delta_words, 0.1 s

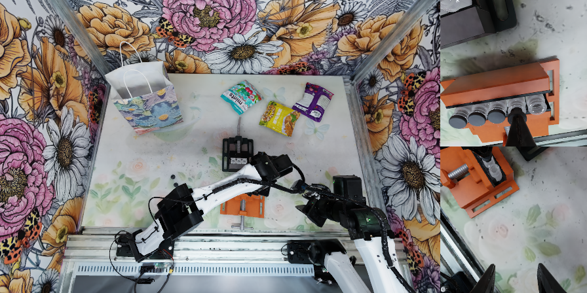R 282 778 93, -37 89 27, 60 0 80, 42. L 123 835 151, -1 100 -1, 96 1 -29, 0. Camera 912, 1 94 35, 100 -1 0

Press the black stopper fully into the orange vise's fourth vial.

R right 0 close 1 L left 1 down 20 tipaway 0
